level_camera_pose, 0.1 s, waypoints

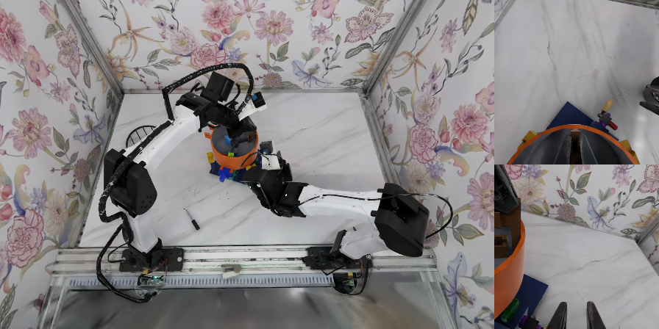R 95 714 445, 15 26 95, 95 -31 -6, 17. L 18 669 524, 68 70 22, 28 2 -96, 7. Camera 903, 0 87 50, 100 0 0
R524679361515526595595469494017 L504667381568570522528502404007

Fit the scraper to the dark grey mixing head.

R524679361515526595595468494018 L504671382567571521530501404000
